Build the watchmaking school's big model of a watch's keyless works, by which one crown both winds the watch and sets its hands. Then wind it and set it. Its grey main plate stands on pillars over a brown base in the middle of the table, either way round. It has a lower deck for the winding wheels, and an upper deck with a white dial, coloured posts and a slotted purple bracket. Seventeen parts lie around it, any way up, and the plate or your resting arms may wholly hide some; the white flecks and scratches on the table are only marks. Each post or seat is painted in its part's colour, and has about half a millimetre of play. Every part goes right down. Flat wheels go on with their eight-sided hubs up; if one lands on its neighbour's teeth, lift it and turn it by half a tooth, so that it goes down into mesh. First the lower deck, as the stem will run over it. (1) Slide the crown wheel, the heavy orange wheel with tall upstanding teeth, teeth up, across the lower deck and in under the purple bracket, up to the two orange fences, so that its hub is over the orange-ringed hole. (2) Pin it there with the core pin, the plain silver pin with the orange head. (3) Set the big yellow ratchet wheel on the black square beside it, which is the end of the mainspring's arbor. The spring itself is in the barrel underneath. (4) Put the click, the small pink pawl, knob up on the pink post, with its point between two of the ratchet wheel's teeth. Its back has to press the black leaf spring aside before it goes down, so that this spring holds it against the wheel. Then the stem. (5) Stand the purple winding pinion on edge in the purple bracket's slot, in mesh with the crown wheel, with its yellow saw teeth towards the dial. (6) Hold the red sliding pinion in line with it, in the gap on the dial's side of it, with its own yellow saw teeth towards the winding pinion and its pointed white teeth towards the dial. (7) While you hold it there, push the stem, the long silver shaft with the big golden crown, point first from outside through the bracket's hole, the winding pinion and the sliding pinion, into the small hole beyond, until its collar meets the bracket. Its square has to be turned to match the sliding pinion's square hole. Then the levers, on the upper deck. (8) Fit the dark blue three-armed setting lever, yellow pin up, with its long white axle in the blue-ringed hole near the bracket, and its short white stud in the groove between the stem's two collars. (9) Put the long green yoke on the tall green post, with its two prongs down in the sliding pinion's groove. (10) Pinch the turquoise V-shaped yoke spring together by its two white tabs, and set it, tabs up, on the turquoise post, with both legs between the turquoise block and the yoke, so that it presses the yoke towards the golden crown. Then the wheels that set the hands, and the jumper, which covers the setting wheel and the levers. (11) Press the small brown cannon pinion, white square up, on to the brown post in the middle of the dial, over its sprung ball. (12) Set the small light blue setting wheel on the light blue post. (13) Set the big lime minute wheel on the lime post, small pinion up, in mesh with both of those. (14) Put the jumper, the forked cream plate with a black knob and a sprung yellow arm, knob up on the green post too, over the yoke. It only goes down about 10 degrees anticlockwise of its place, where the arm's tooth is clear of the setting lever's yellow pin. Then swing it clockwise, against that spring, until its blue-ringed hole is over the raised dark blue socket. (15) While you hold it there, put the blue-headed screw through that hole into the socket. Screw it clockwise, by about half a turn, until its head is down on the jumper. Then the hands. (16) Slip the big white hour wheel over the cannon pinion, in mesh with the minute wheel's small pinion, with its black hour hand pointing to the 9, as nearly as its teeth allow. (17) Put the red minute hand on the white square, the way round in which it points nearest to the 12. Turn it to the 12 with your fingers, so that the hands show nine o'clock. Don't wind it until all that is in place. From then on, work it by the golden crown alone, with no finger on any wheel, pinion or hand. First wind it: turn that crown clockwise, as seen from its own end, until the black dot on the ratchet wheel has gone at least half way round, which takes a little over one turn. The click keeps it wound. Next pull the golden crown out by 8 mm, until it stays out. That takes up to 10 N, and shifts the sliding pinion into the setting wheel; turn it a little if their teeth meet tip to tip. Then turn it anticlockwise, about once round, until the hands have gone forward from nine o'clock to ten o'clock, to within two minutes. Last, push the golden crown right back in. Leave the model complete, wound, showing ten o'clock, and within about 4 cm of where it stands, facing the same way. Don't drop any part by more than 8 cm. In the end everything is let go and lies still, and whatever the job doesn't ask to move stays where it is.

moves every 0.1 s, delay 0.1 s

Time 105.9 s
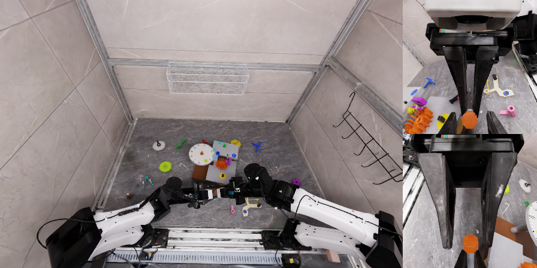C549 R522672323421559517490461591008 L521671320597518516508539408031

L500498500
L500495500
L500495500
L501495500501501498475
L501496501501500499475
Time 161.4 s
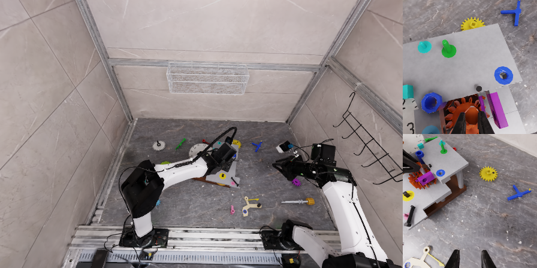C549 R587661351455568559580500561023 L535679367534572560588499453013

L502498501
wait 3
L497500499499500501490
L495501497498500502490
L495501497
L492502495497500503490
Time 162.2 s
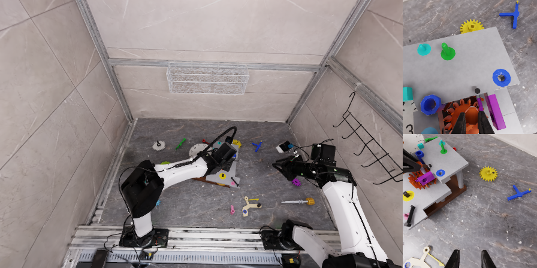C549 R587661351455568559580500561023 L536678367535572561588498452013

L490503494496500504490
L490504494496500505490
L489505494495500505490
L487506493494501506490
L488506493495500505490
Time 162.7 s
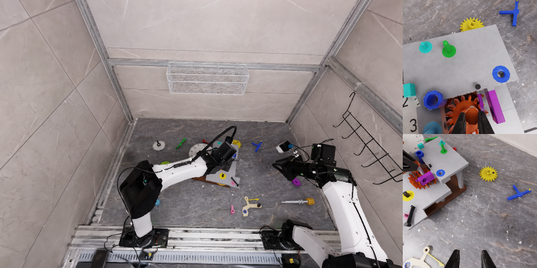C549 R587661351455568559580500561023 L535677366534574559588498452013

L489506495496500505490
L491505497497500504490
L492506497497500504490
L492505498498500504490
L492505498498500503490
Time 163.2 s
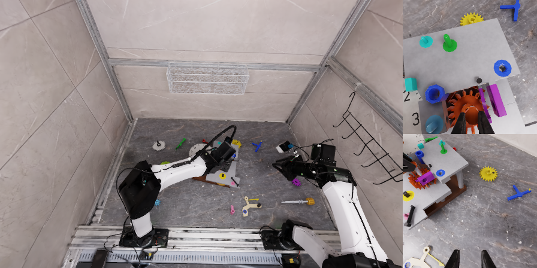C549 R587661351455568559580500561023 L533678365532576557588499452013

L493504499498500503490
L495503499
L497502499
hold
hold
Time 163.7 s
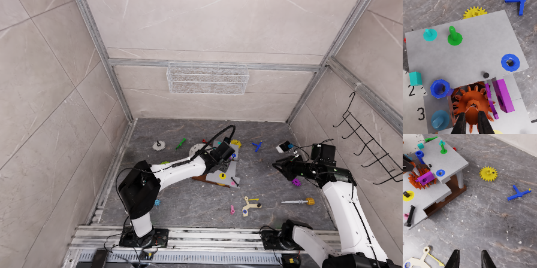C549 R587661351455568559580500561023 L531679365530577556588500452013

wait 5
L503502499
L504503499501501501490
L504502499
L504503499
L503503500
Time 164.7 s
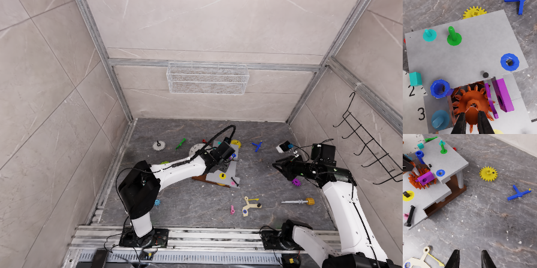C549 R587661351455568559580500561023 L532679365531577556587500452013

L503503500
L503503500
L502503500
L502503500
L502503500
L502502500
L502503501
L501503501
L501503501
L500503501
